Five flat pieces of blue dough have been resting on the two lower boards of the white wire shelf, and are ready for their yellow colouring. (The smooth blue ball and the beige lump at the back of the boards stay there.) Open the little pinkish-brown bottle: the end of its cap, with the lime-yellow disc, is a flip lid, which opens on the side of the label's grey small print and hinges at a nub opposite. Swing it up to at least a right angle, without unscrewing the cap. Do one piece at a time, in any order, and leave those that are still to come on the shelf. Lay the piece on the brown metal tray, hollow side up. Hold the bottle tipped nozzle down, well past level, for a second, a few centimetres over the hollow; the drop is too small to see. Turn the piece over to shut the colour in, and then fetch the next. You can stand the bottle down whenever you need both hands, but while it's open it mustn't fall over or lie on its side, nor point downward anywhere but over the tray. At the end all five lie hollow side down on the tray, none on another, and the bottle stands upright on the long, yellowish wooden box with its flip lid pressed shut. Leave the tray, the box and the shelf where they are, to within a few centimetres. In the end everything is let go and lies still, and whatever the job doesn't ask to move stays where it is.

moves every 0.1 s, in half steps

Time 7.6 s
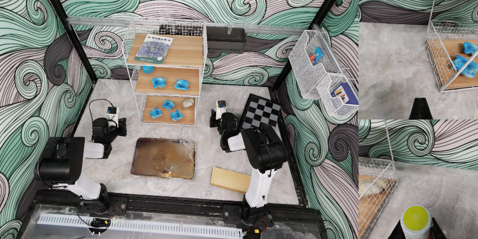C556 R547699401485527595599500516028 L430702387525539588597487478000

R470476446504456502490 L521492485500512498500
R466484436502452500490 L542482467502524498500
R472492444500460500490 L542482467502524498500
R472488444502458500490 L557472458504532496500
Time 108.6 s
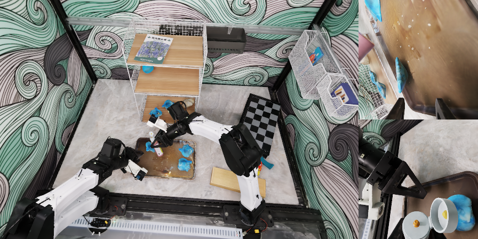C556 R470693347418551474506554584027 L454712342552571548451571449037

R573470505527510518490 L528482556500490506500
R552482504521508515490 L521482545502492504500
R549474519527512518490 L519486541504492502500
R550468525536514522490 L517492537504492502500
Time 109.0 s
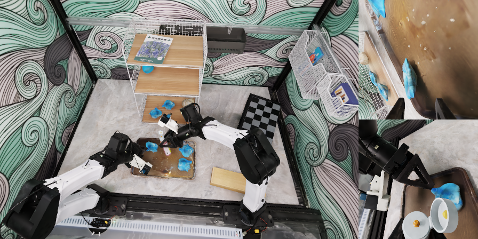C556 R480691347414548483508546589027 L458711347549572548450569448037

R569472519538518524490 L521498537
R572462527542520527490 L521496539
R570458533546520527490 L521494539506496498500
R568458531546520527490 L521496539506496498500
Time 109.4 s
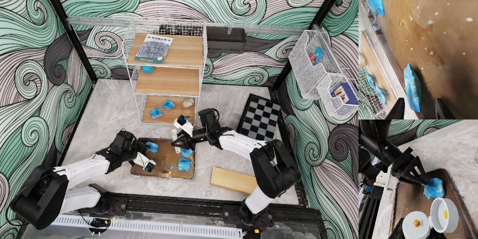C556 R493687349408540501515531594027 L461713350548574548449568447037

R544466525535512520490 L521498539504496498500
R517474517525504514490 L523498539504496498500
R497482512515498509490 L514500529506496498476
R496492506508498505490 L505502518506498498476
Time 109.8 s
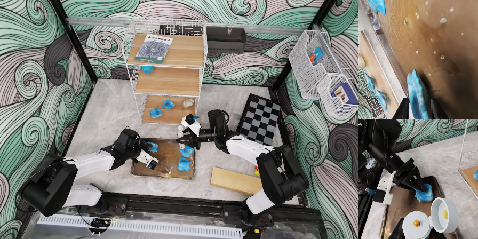C556 R497684351406533509517522596027 L464714353548573548450568447021

L499502510506498500487
L496506506
L494508504500498502486
R500506500 L496508502500498502486
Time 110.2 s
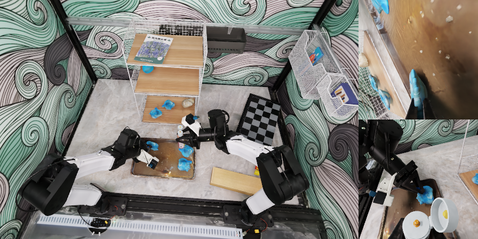C556 R497683351406532509516519597027 L464714354549572550451570448005

R502508500 L496508502500498502494
R502508502 L494506502500498502495
R502506502 L496506502500498502495
R500506502 L496506500498498502495
